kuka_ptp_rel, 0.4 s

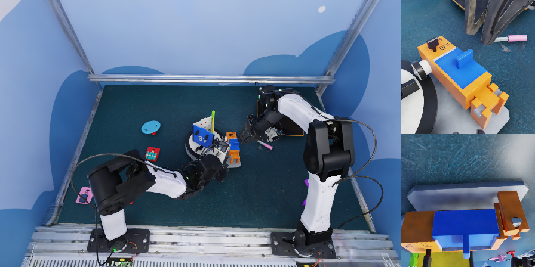R joints 15 118 93 -64 -32 98, 369 -131 101, -10 53 -85, -99 -10 5, 17. L joints -58 105 41 36 -20 -10, 289 -51 83, 73 -53 -44, -59 -81 0, 9. Camera -123 27 847, 57 2 -82, 2 -100 0

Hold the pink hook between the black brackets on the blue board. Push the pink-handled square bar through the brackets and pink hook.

R: PTP_REL {A1 0.00, A2 0.00, A3 0.26, A4 -0.23, A5 0.09, A6 -0.34}
R: GRIP(16.2)
L: GRIP(9.6)
